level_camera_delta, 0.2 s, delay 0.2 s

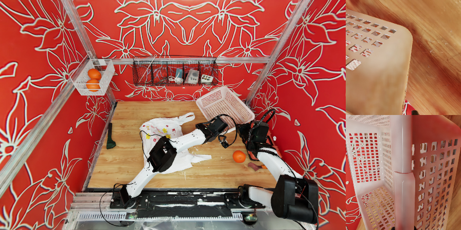R 398 705 498, -7 47 88, 43 81 -40, 10. L 267 752 505, 40 67 63, -68 68 -29, 12. Camera 875, -1 77 64, 100 1 0

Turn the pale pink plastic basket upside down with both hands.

R518429492506508449490 L554479504506508449488
